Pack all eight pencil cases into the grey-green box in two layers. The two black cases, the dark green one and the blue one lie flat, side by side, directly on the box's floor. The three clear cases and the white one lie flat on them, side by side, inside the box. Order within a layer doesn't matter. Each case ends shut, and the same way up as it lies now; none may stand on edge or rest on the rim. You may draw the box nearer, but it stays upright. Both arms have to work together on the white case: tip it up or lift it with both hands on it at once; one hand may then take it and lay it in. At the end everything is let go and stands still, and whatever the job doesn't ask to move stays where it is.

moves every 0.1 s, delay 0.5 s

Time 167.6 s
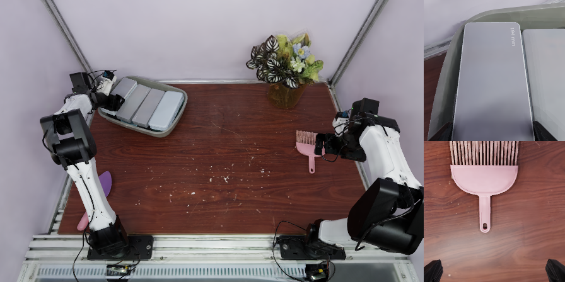C558 R601679348505597525598500482095 L395694427523569569593506463074

L500479500
L500463500
L500450498
L501444497
L502443495
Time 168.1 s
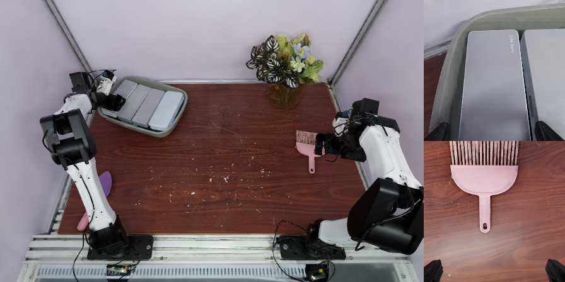C558 R601679348505597525598500482095 L395694427523569568593505463078

L502458493
L502471492
L503483491
L502485493
L501483496
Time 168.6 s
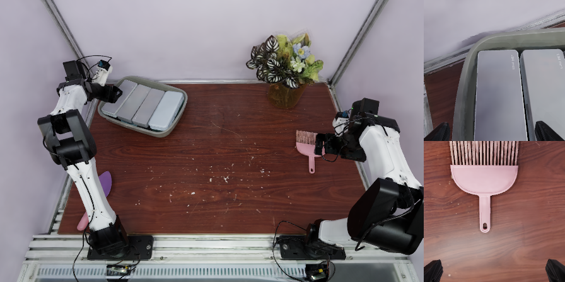C558 R601679348505597525598500482095 L395684429523569568593505463078

L501482497
L500482498503500501500
L500485499503500501500
L500493499
hold
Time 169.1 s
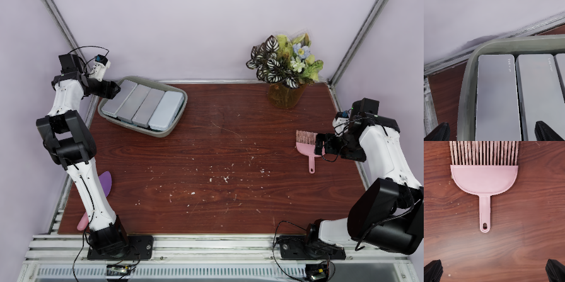C558 R601679348505597525598500482095 L395677428524571566593503463078

L500507500
L499507500
L499505501
L499505501
L499504501
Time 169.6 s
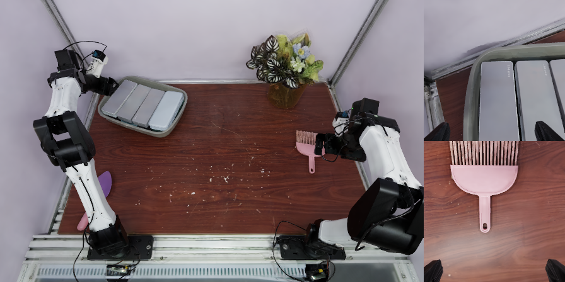C558 R601679348505597525598500482095 L395671428523569569593506463078

L500504501
L500503501
L500504501
L500503501
L500503501
L500503500
L500503500
L500503500
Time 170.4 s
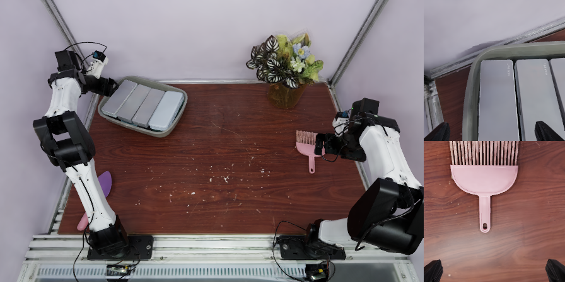C558 R601679348505597525598500482095 L395672427523569568593506463078

L500503500
L500503500
L500503500
L500503500
L500503500
L500503500
L500503500
L500503500
L500503500
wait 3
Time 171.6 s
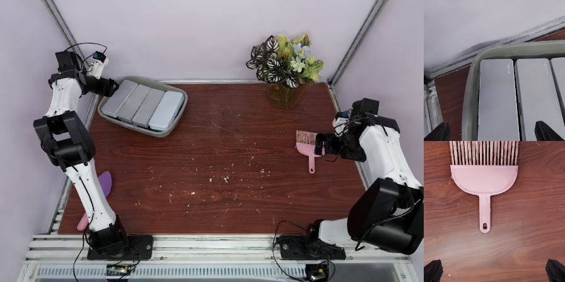C558 R601679348505597525598500482095 L395673428523569568593505463078

done
